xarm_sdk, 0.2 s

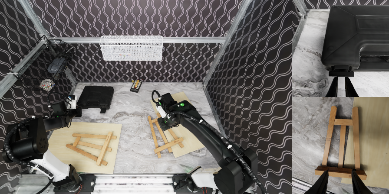R 260 -167 160, 23 11 -97, 43 -90 0, 40. L 437 406 61, 80 -2 -59, -1 -100 1, 14. Camera -56 -62 800, 63 0 -78, 0 -100 0
right.set_servo_cartesian([259.6, -166.9, 160.2, -179.8, -14.6, 25.2])
right.set_gripper_position(359)
left.set_servo_cartesian([437.2, 405.9, 60.9, 179.2, -53.5, -0.2])
left.set_gripper_position(130)

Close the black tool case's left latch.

right.set_servo_cartesian([259.4, -167.2, 160.3, -179.8, -14.6, 25.2])
right.set_gripper_position(362)
left.set_servo_cartesian([464.6, 405.9, 68.6, 180.2, -55.0, -1.0])
